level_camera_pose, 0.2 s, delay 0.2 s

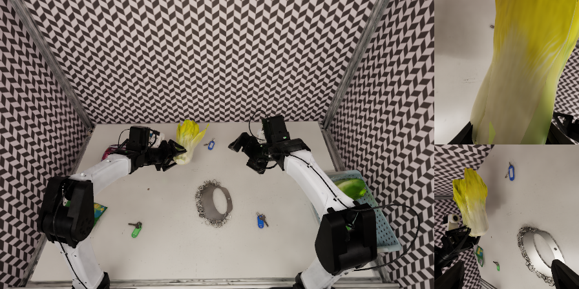R 74 679 512, -57 70 44, 66 70 -26, 92. L -146 751 565, 73 55 41, 53 -83 17, 63. Camera 883, -1 77 64, 100 1 0
R519670378443570544566570474092 L463688391573555541553417517063

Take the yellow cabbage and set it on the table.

R535675373464580547566558453093 L456696398567563540562423518046
